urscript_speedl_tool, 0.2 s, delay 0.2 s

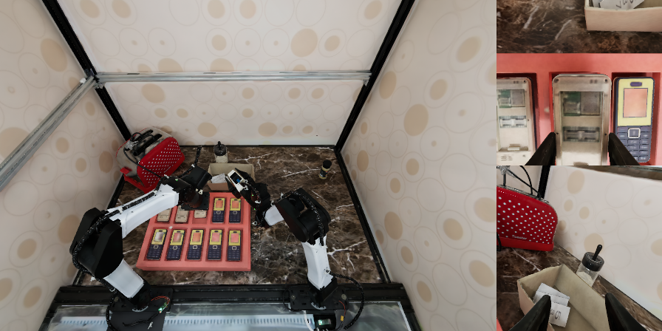R -64 737 562, -62 -3 78, 74 -36 58, 56. L -191 785 449, 5 94 34, 100 -5 -1, 48. Camera 885, 0 77 64, 100 0 0

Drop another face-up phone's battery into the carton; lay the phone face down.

speedl(in_tool([0.000, 0.001, -0.002, 0.00, 0.00, 2.00]), a=5) # right
rq_move(103) # right
speedl(in_tool([-0.004, -0.001, 0.004, 0.02, -0.01, 0.00]), a=5) # left
rq_move(155) # left
